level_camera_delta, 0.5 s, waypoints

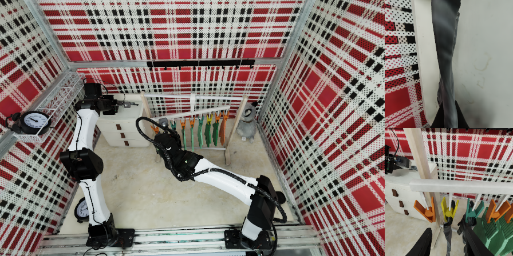R -118 550 464, -27 25 93, 96 -1 28, 41. L -421 600 715, 10 61 79, 1 79 -61, 5. Camera 885, 0 75 67, 100 0 0

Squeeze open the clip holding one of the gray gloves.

R500500500500500500501 L499502500500499500531
